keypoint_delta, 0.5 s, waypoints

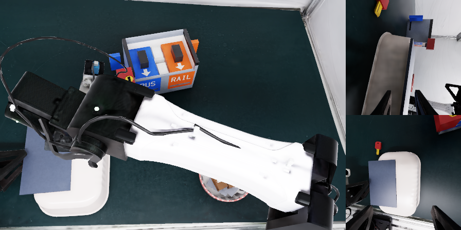R -115 503 201, -25 90 35, 97 24 7, 80. L -283 644 189, 73 26 63, 20 -97 17, 31. Camera 714, 8 90 44, 100 -9 0

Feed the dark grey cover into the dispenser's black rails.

R500500500496499500504501500 L508503514497488504497497505
